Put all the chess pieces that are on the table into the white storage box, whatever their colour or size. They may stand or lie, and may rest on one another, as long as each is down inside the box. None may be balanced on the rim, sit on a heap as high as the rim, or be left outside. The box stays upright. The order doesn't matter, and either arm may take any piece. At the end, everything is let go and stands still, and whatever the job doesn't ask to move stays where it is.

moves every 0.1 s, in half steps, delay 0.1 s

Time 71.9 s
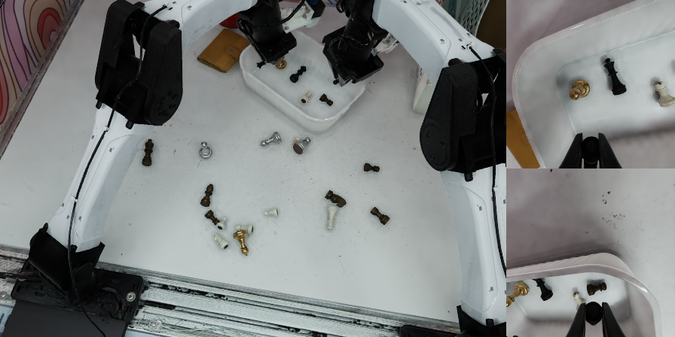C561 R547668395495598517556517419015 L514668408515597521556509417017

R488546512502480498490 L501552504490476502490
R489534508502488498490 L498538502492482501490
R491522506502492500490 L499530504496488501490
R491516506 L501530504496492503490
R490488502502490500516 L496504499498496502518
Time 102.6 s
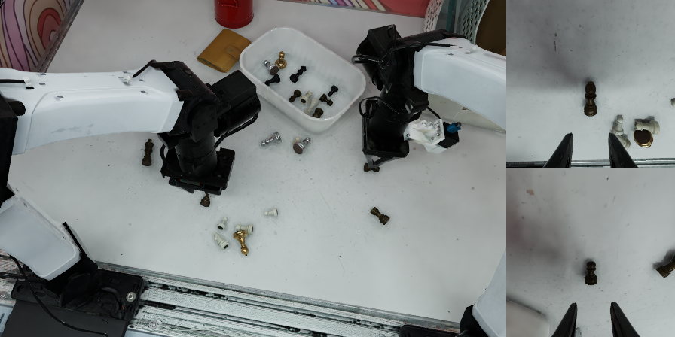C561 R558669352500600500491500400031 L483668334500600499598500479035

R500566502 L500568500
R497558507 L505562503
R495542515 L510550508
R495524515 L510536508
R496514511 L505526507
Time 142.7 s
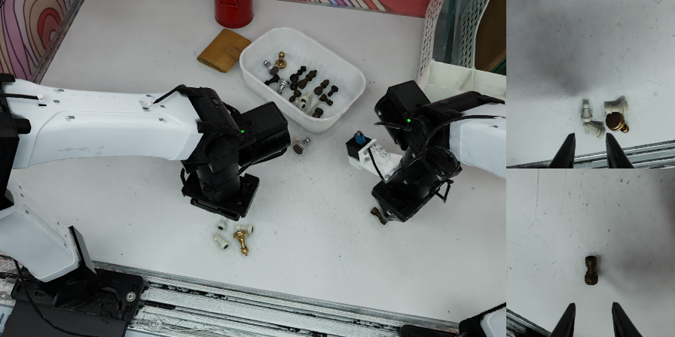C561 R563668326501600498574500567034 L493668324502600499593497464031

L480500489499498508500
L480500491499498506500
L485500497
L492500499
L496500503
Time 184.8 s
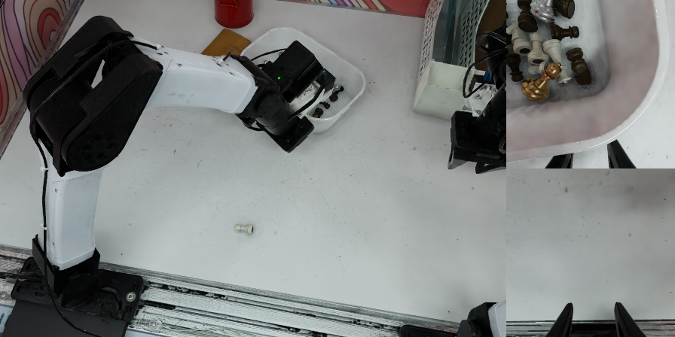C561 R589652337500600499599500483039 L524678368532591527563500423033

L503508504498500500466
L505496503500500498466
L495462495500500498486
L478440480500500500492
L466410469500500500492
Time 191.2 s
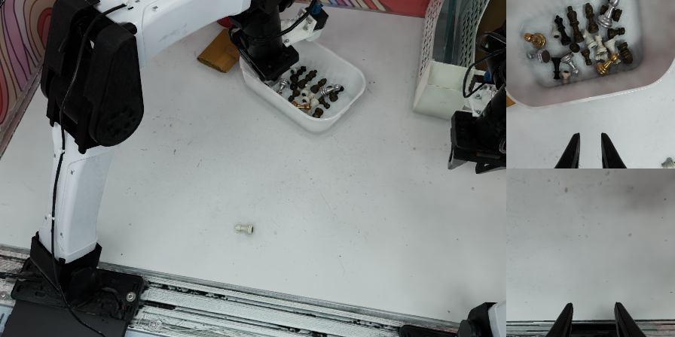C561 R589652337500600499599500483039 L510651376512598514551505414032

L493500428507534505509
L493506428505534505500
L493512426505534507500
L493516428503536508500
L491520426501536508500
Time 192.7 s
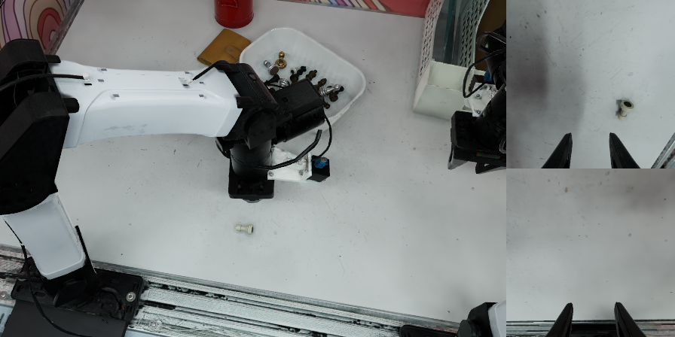C561 R589652337500600499599500483039 L505664332503600504496505400037

L491512459495520505500
L491512461495518507500
L494508467495516505500
L493506473495514505500
L493504475494514503500
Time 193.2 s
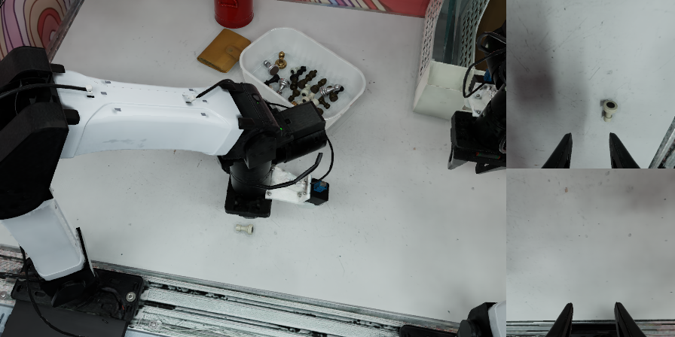C561 R589652337500600499599500483039 L504667326500600503488503401037

L493504475494514503500
L493504475494514503500
L495504474494514503500
L494502479494512503500
L495500483494510503500
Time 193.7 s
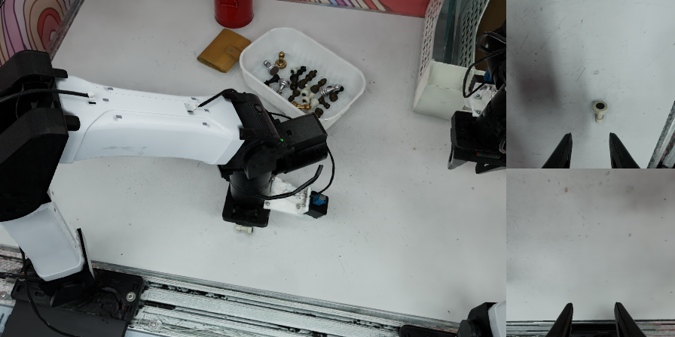C561 R589652337500600499599500483039 L503668323499600502482502402037

L496500487494508501500
L496498489494506501500
L496498489494506501500
L496498491496504501500
L494498491
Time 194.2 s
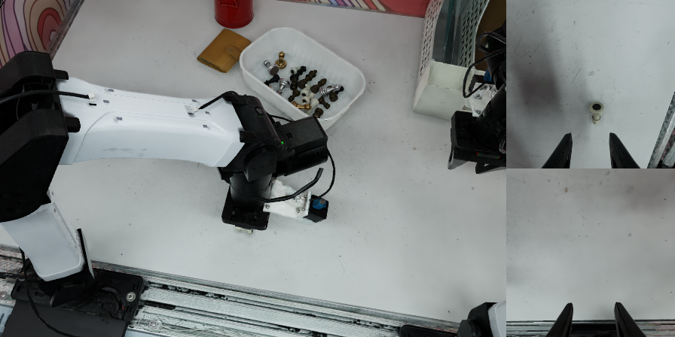C561 R589652337500600499599500483039 L503668322499600501480501402037

L495498493
L493500495
L495502497
L496502499
hold
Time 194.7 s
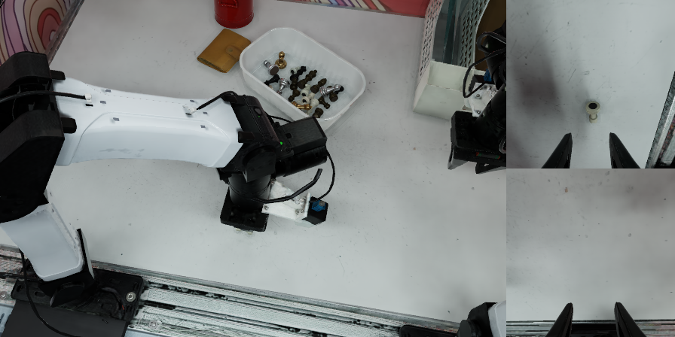C561 R589652337500600499598500483039 L503668322499600500479500402037

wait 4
L500530500500496500500
L502560500500490500500
L504568499500488500500
L513564504500490498500
L518554507501492496500
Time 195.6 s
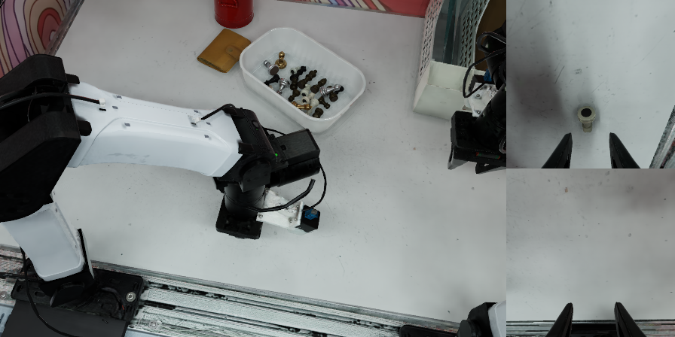C561 R589652337500600499598500483039 L500675320496600499481498402037

L518536507501494496500
L515526505501494496500
L513516506502494498500
L509514505
L507514503
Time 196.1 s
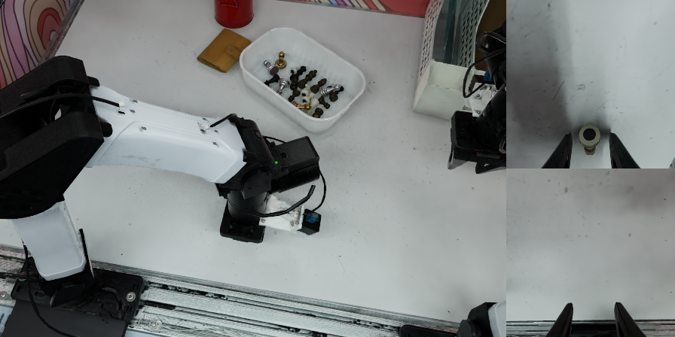C561 R589652337500600499598500483039 L502678321499600500481500402037

L505514503
L504512501
L504506501
L502502502500498500462
L502498502500500500462
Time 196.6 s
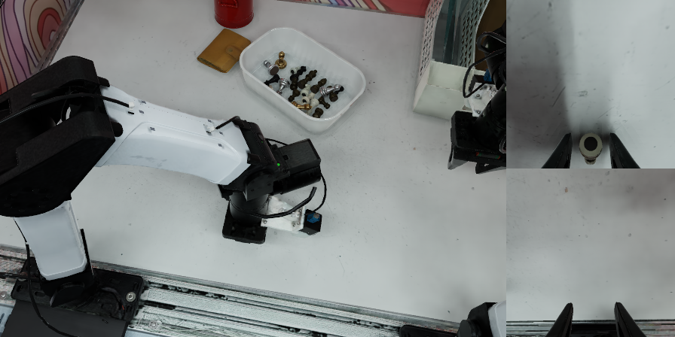C561 R589652337500600499598500483039 L503680321499600500484500401017

L500470500500500500483
L500442500500500500483
L500410500500502500483
L500386500
L496408499
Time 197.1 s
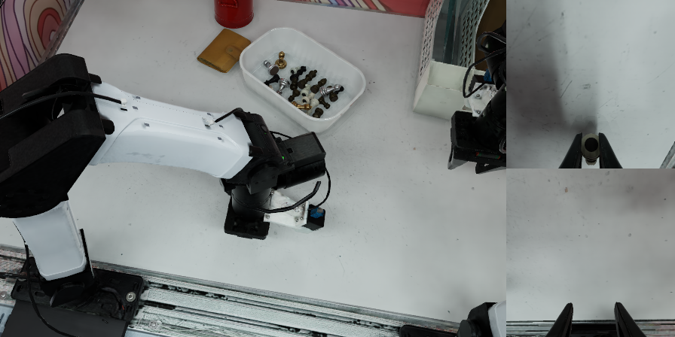C561 R589652337500600499598500483039 L504672322499600500484500401017

L487444494
L480476491
L484486493
L491486495
L493486497
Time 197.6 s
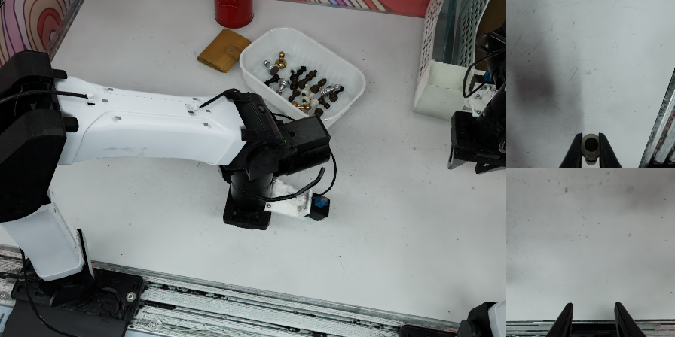C561 R589652337500600499598500483039 L503667321497600500484499401017

L498486498
L500486500
L502490502
L504494501
L504496501
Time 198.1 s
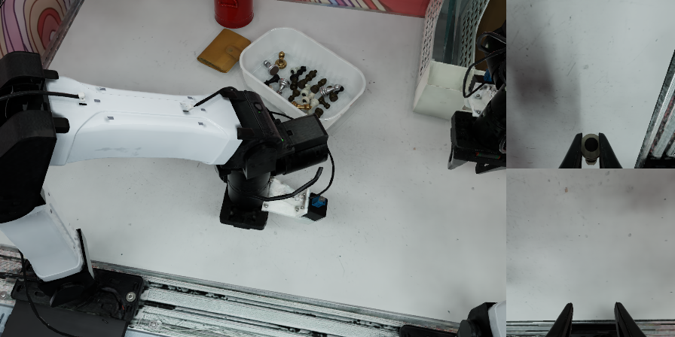C561 R589652337500600499598500483039 L502665321498600500483499401017

L504498501
L504498501
hold
hold
hold
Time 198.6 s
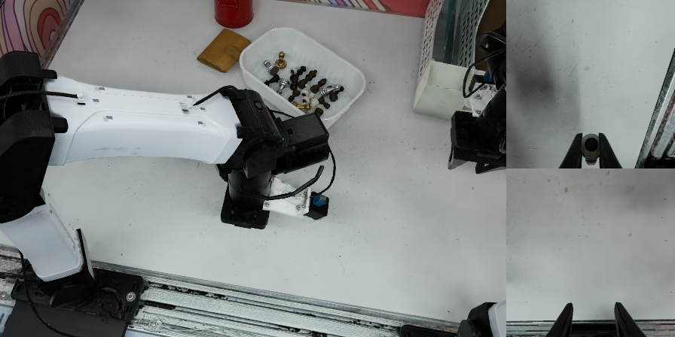C561 R589652337500600499598500483039 L503665321498600500483500401017

hold
L503494518502492498490
L509486537504482497490
L513476561505476495490
L514474579505470495490
L509484586506468499490
L507494584504468501490
L505500582505468503490
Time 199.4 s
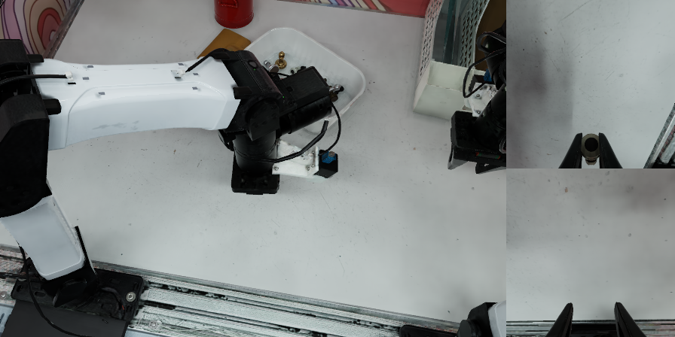C561 R589652337500600499598500483039 L508656337507600505499505400017

L505500586505468503490
L508500588504466501490
L510504590504466499490
L508508590504466499490
L510508590504466499490
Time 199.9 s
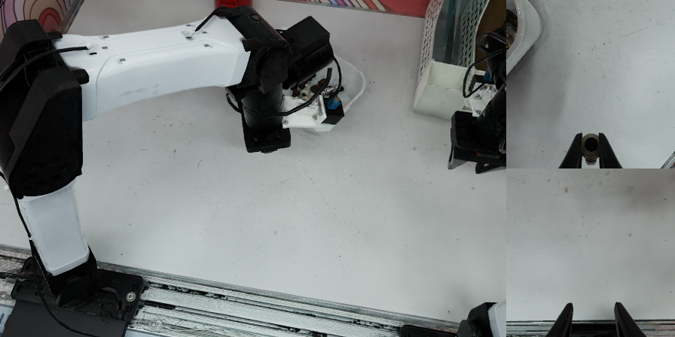C561 R589652337500600499598500483039 L511653352510599510516508402017

L510510592504466497490
L510512592504466497490
L510516592504466497490
L511520594502466498490
L511524594501466496490
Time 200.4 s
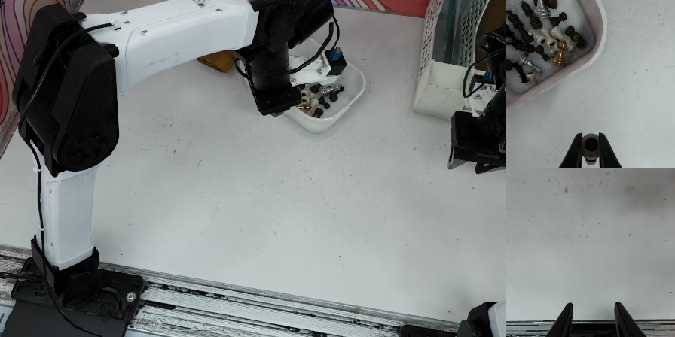C561 R589652337500600499598500483039 L515651369513598515533510406017

L511526594501466496490
L508530592501466494490
L510532592501466494490
L510538592499466492490
L512544591499466492490
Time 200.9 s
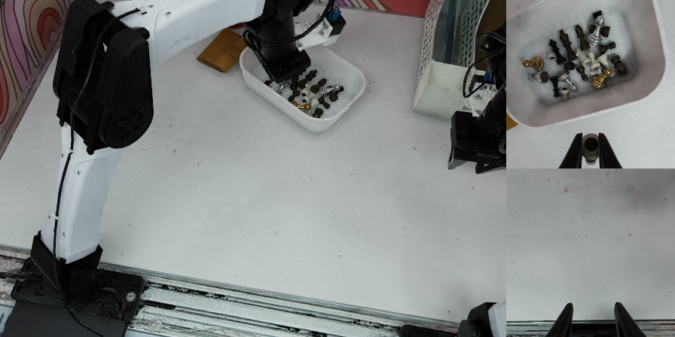C561 R589652337500600499598500483039 L519651388517596522551510415017

L512552589498466490490
L511558585496466491490
L512570581496466489490
L512576579496466489490
L510592567494466489490
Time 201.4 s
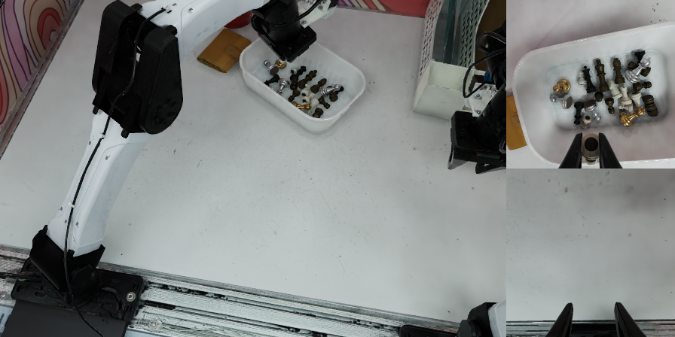C561 R589652337500600499598500483039 L521657402519595525564507424017

L511598563496466489490
L508598547496466489490
L507592537496466489490
L505570528498474490490
L500558522497482492490
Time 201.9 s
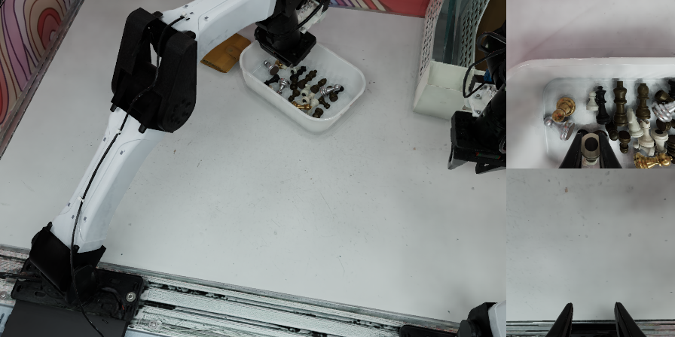C561 R589652337500600499598500483039 L523668408520594526576502435017

L497552517497486496490
L495550515496490499490
L487522508494488501518
L482492503494484499518
L462462493492482499516
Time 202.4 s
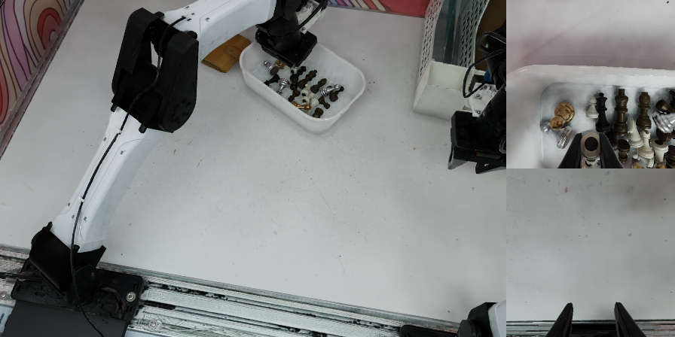C561 R589652337500600499598500483039 L523668409520594526579500438033

L446438483490480502500
L430428474488480502500
L425420469490480500500
L422436463490480500500
L420456459488480502500
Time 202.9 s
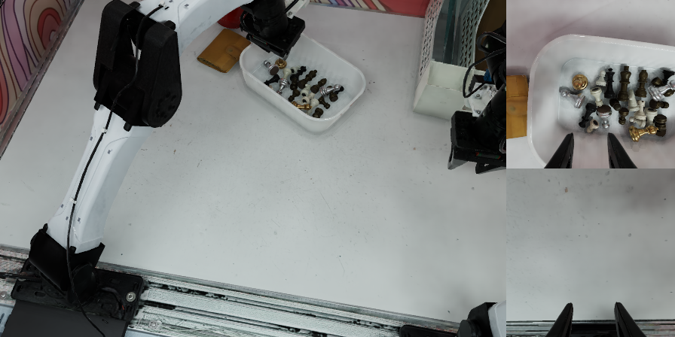C561 R589652337500600499598500483039 L513655404518596523583498444034

L420476459489480504500
L422482461489482504500
L420486461489482504508
L420482461490482502508
L420484459490480502500
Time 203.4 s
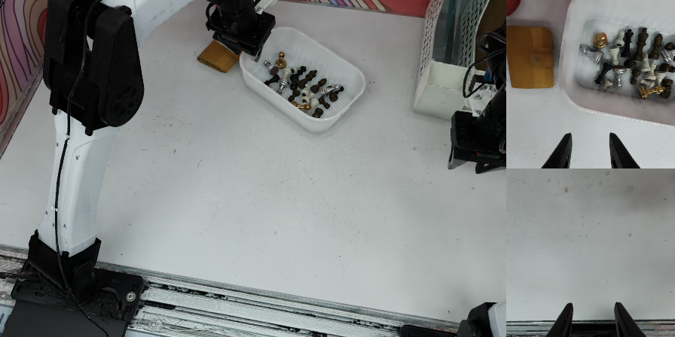C561 R589652337500600499598500483039 L499650395513598517587497451041

L420488459491480504500
L422492459491482504500
L419498457489482504500
L417502456489482504500
L417502456489482506500
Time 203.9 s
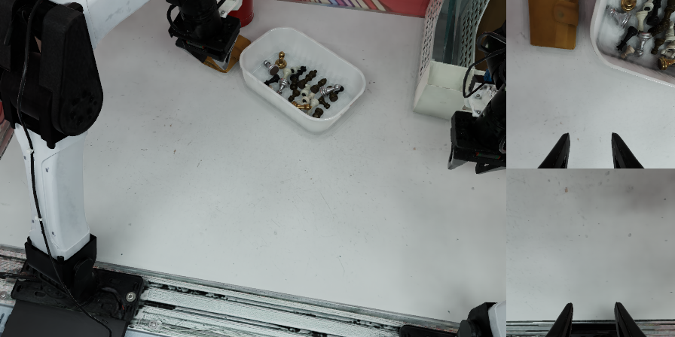C561 R589652337500600499598500483039 L482647386509599511592496461041

L419506456491482506500
L421506455491484506500
L419510454489484506500
L417512456489484508500
L417516454489486508500
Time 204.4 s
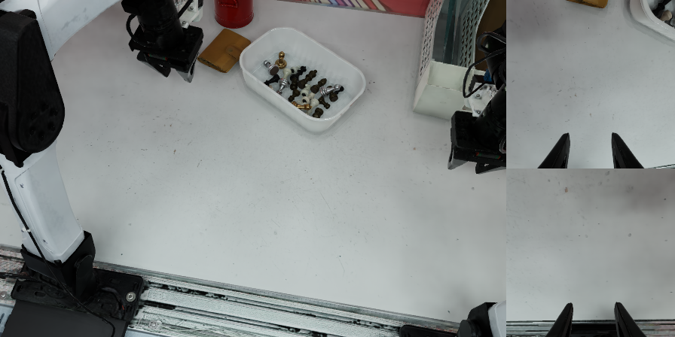C561 R589652337500600499598500483039 L469647378506600507595496470041

L421518453489488508500
L441516466493492507500
L448514471493492507500
L455516474493494507500
L452518472493494507500
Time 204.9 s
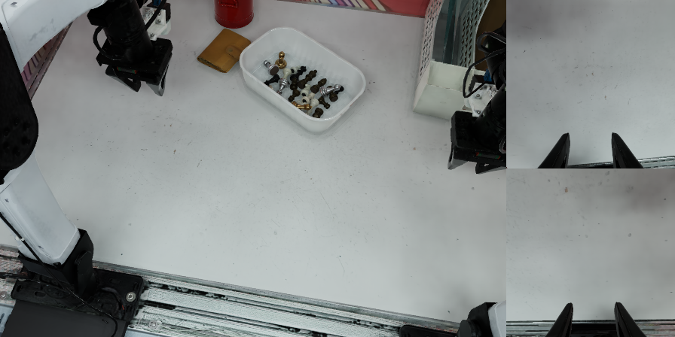C561 R589652337500600499598500483039 L458648371504600503597497476041

L455518474493494507500
L460516479495494507500
L464514482495494507500
L467514484495494507500
L469514485495494507500
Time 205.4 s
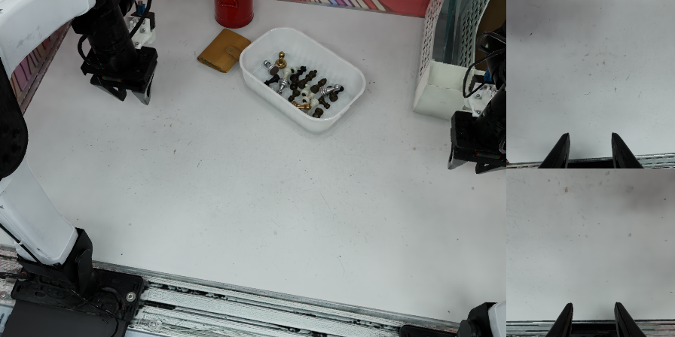C561 R589652337500600499598500483039 L453649368503600501598497479041

L469514483495494507500
L469514483497494507500
L473512485497496507500
L480510489497498507500
L485510495499498506500
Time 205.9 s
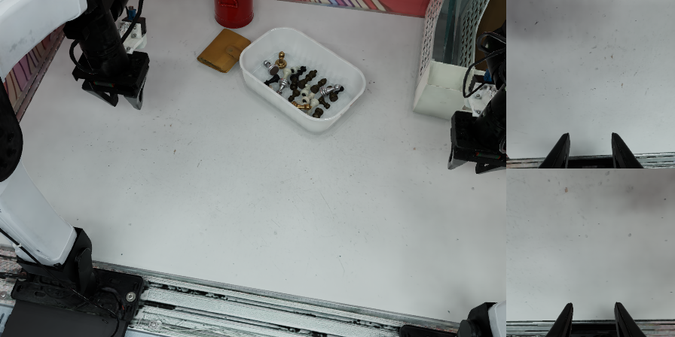C561 R589652337500600499598500483039 L450650366502600500598498481041

L485510495497498505500
L485510495497498505500
L485510495497498505500
L487510496
L493508497
L496504499
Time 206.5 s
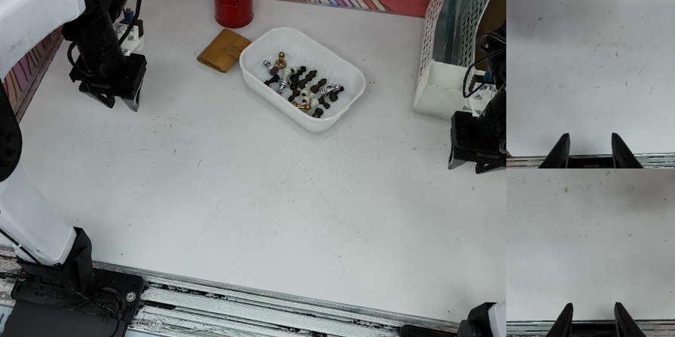C561 R589652337500600499598500483039 L449651366501600499598499481041

hold
hold
hold
hold
hold
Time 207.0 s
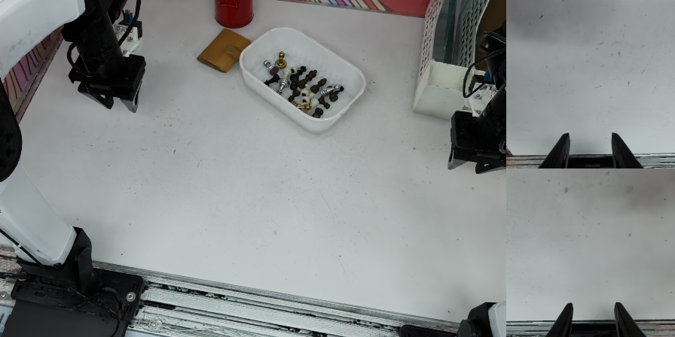C561 R589652337500600499598500483039 L448651365500600498598500482041

hold
hold
hold
hold
hold
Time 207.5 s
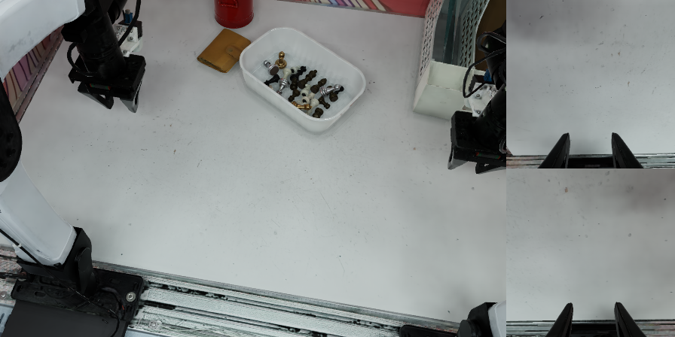C561 R589652337500600499598500483039 L448651366500600498598500482041

hold
hold
hold
hold
hold
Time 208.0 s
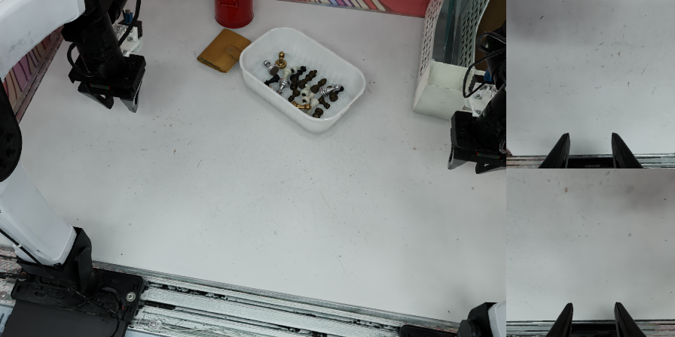C561 R589652337500600499598500483039 L448651366500600499598500482041

done
